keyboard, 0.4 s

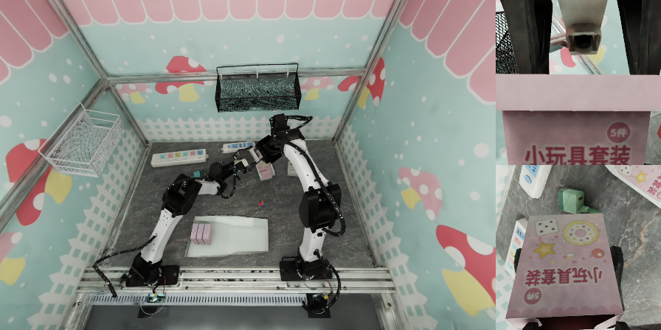R 35 691 578, -47 80 37, 52 59 -61, 44. L 11 738 617, 85 -37 36, 52 63 -58, 65. Camera 922, -2 80 60, 100 2 0

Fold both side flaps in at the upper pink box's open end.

R> f1 w1 x1 L> d1 s1 x4
